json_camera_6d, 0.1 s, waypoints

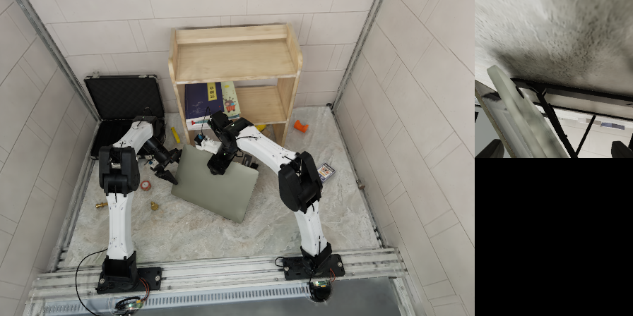R -70 22 982, -33 45 83, -42 72 -55, 78. L -222 63 1035, 60 71 37, 40 -66 63, 79. Camera 956, 0 -56 -83
{"right": {"position": [-0.070, 0.022, 0.982], "rotation": [0.848, 0.527, 0.050, -0.416, 0.721, -0.554], "gripper": 0.078}, "left": {"position": [-0.222, 0.063, 1.035], "rotation": [-0.693, 0.232, 0.682, 0.401, -0.663, 0.632], "gripper": 0.079}}

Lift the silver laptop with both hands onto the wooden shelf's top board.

{"right": {"position": [-0.069, 0.024, 0.985], "rotation": [0.849, 0.525, 0.049, -0.415, 0.722, -0.554], "gripper": 0.073}, "left": {"position": [-0.222, 0.063, 1.035], "rotation": [-0.692, 0.232, 0.684, 0.398, -0.668, 0.629], "gripper": 0.073}}
